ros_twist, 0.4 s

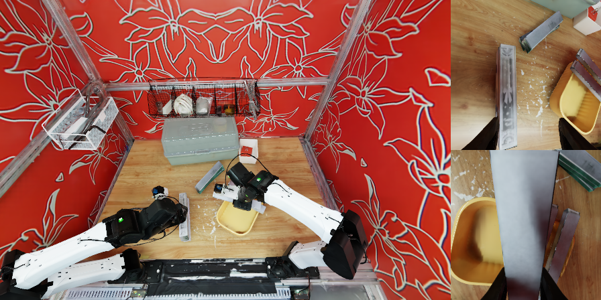R 220 -109 159, 30 20 -93, 93 -26 25, 32. L 169 130 173, 58 -27 -77, 11 -91 40, 62. Camera -134 -63 859, 67 0 -74, -3 -100 -3

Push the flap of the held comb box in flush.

right_twist: {linear: {x: 0.043, y: 0.033, z: 0.053}, angular: {x: 0.22, y: -0.52, z: 0.46}}
right_gripper: {position: 0.025}
left_twist: {linear: {x: 0.012, y: -0.021, z: 0.054}, angular: {x: -0.56, y: 0.01, z: -0.10}}
left_gripper: {position: 0.040}
